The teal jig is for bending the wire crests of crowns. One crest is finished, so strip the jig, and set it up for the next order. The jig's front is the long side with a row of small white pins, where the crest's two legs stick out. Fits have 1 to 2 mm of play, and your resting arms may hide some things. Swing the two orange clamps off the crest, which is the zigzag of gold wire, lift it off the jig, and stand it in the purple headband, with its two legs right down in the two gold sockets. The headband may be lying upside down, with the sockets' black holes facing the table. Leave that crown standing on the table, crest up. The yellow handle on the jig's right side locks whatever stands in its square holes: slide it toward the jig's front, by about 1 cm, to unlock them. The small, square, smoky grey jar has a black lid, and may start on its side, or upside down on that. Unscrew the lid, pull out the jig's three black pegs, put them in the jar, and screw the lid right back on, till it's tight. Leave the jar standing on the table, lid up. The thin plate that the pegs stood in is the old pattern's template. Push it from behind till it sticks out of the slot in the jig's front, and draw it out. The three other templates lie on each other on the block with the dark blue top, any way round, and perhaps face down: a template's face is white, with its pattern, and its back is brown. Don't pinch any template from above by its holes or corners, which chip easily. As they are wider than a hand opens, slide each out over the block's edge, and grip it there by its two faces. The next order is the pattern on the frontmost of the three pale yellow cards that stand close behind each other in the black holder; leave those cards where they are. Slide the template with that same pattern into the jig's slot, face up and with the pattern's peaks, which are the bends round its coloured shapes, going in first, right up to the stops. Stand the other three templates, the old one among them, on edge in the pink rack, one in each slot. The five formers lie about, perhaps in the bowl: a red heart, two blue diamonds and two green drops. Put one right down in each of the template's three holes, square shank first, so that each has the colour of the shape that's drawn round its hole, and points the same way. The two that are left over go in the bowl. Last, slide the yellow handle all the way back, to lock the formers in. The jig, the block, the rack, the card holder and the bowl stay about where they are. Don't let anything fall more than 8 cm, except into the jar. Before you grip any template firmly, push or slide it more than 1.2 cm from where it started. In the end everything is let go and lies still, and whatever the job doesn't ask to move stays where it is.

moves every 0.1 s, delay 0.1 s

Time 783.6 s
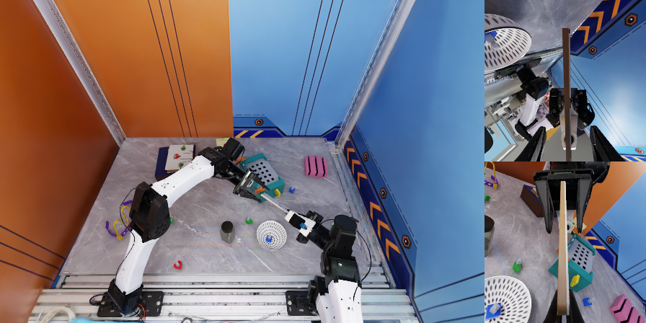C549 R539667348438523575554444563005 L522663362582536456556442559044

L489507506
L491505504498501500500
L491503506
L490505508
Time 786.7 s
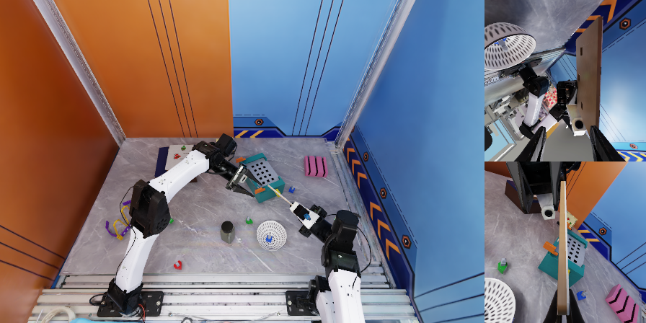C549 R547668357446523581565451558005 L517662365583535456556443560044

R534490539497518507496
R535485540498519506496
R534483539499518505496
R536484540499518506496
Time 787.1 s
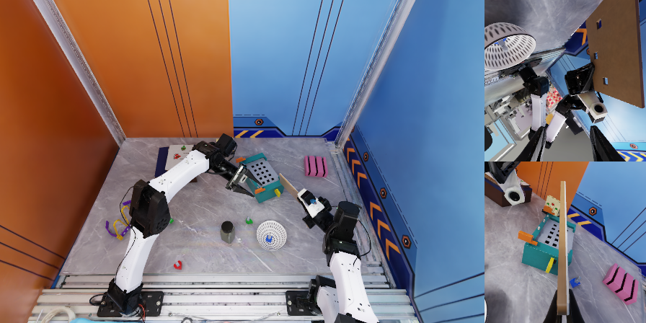C549 R555672367457530585577463552005 L517662365583535456556443560044

R537485540498519506496
R536486539498518506496
R537487540498519506496
R538488540498519506496
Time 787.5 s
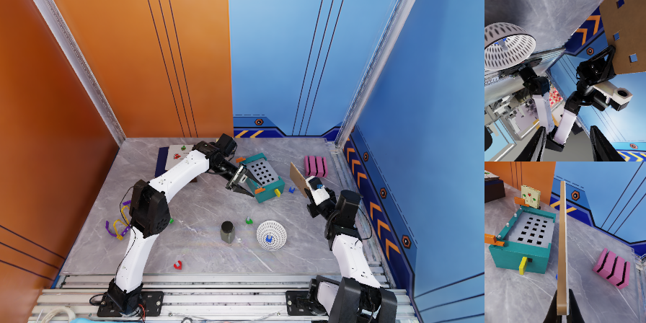C549 R564674377468535588587473542005 L517662365583535456556443560044

R537489539498519506496
R538489539497519506496
R539489540497519506496
R538490539497519505496
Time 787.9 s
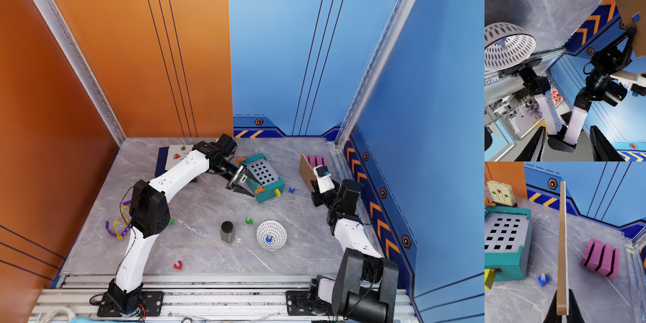C549 R573675388479540589594482530005 L517662365583535456556443560044

R538493538495519506496
R538496537494520506496
R537497536494519506496
R536497536494519506496
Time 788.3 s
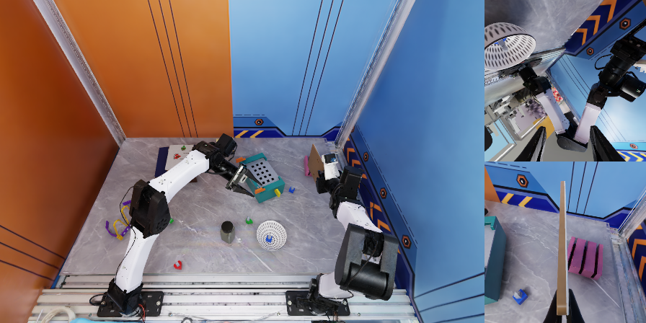C549 R583675400491545589598490515005 L517662365583535456556443560044

R535496537495518506496
R535494538495517505496
R527493528497513503496
R523491524499511502496
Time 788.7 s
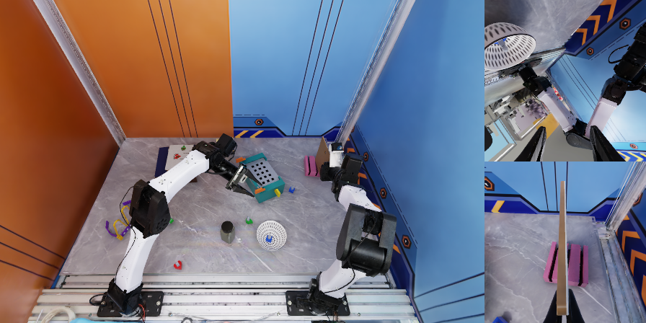C549 R591676411500550587600495502005 L517662365583535456556443560044

R520491520500509502496
R520490523501508501496
R518489521501507500496
R517489518501507500496
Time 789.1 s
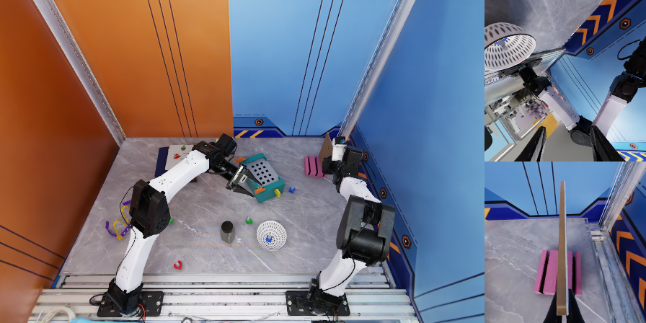C549 R595675416504551586600498497005 L517663365583535456556443560044

R515489514501506500496
R513493511501505500496
R511498508501504499496
R510501507501504499496
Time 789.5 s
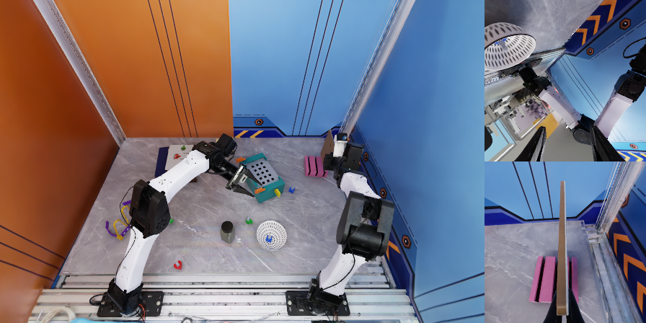C549 R596675419505551586600499495005 L517663365583535456556443560044

R511502508501504499496
R511501508501504499496
R510497508502504499496
R510493508503504499496
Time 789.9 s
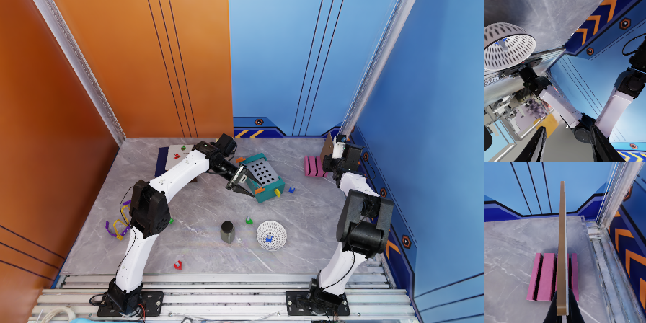C549 R597679419506554584600499494005 L517663365583535456556443560044

R510489507503504498496
R509489507503503498496
R509489507503503498496
R509489507504503498496
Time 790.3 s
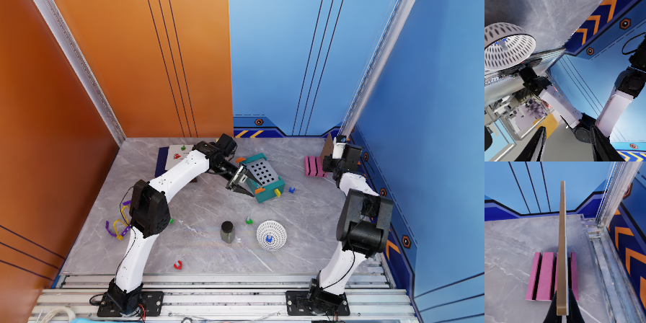C549 R597679419506554584600499493005 L517663365583535456556443560044

R508490507503503498496
R506493505503502499496
R503495504
R501497502
